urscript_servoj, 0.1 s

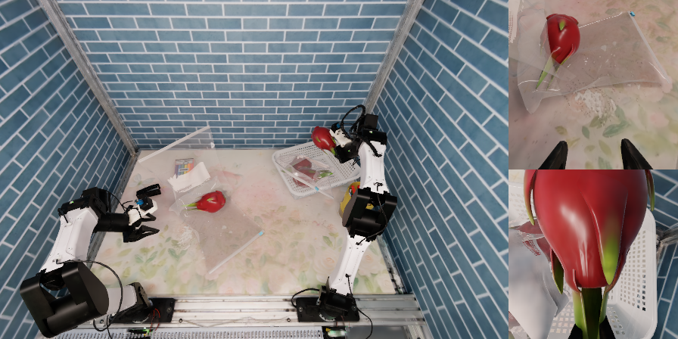R joints -17 123 126 -62 -17 -39, 518 -410 207, 55 14 -82, 42 -90 12, 12. L joints 24 75 58 -74 44 89, 231 280 164, 28 -64 -72, -90 -43 2, 50. Camera -126 -62 889, 64 0 -77, -1 -100 0
servoj([-0.3034, 2.1453, 2.2022, -1.0890, -0.2986, -0.6847]) # right
rq_move(223) # right
servoj([0.4173, 1.3013, 1.0094, -1.2849, 0.7688, 1.5449]) # left
rq_move(118) # left

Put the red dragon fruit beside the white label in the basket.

servoj([-0.3194, 2.2186, 2.2851, -1.0632, -0.2479, -0.6621]) # right
rq_move(240) # right
rq_move(120) # left
